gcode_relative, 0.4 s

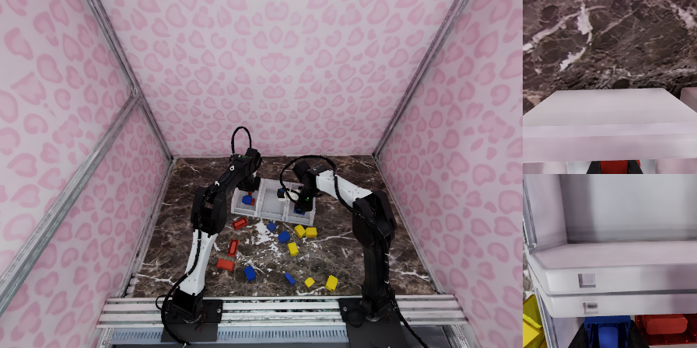R 376 -100 55, 2 16 -99, 98 -20 -1, 31. L 483 117 44, 17 -6 -98, -20 -98 2, 15. Camera -116 58 889, 64 1 -77, -1 -100 -1

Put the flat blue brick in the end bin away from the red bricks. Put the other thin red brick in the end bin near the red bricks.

T1 G91 G1 X0.0 Y0.1 Z-0.4 A-0.3 B0.3 C0.2 S0.0
T2 G91 G1 X0.1 Y-0.7 Z0.3 A0.3 B-0.3 C0.1 S0.0
